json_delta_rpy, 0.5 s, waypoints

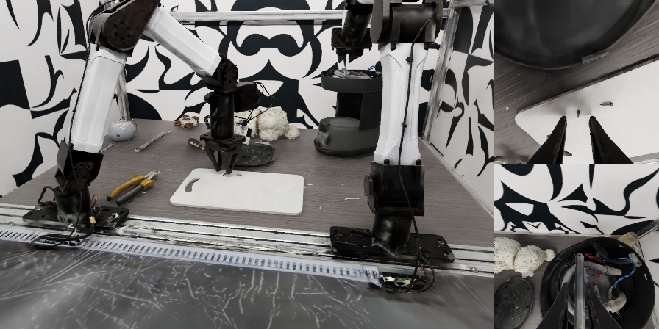R 515 -251 285, 73 4 -68, 6 -100 0, 22. L 262 56 29, -1 0 -100, -42 -91 1, 28. Camera -550 -138 393, 91 15 -39, 16 -99 0

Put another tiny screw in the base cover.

{"right": {"position": {"x": 0.2, "y": 0.0, "z": 0.9}, "rotation": {"roll": 0.0, "pitch": -0.1, "yaw": 0.0}, "grip": 0.24}, "left": {"position": {"x": 1.0, "y": -1.1, "z": -14.7}, "rotation": {"roll": -0.4, "pitch": -0.6, "yaw": -2.3}, "grip": 0.25}}
